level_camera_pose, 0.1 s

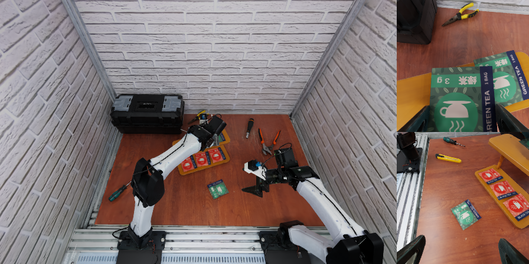R 203 746 321, -80 58 15, 19 1 98, 89. L 28 738 529, -4 79 62, 100 -2 9, 77. Camera 931, 0 79 61, 100 0 0
R551687330420558515519501598089 L507684382496579562600498509077

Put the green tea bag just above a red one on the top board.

L504685384490577563599501514072
